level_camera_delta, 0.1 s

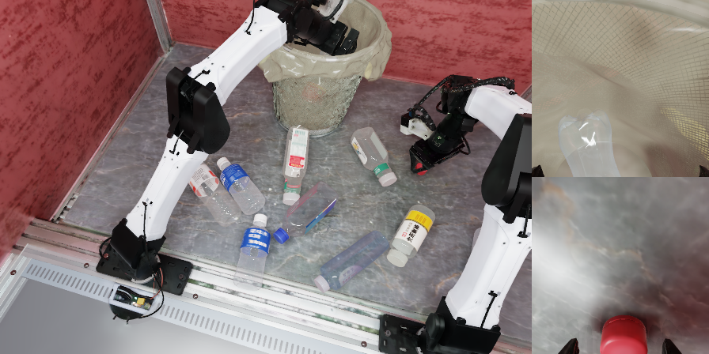R 408 675 451, -2 100 1, 88 1 48, 49. L 170 471 672, 58 62 53, 70 -5 -71, 90. Camera 701, 0 85 52, 100 0 0

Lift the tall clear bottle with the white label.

R500473499500500500501 L477463498505508498501
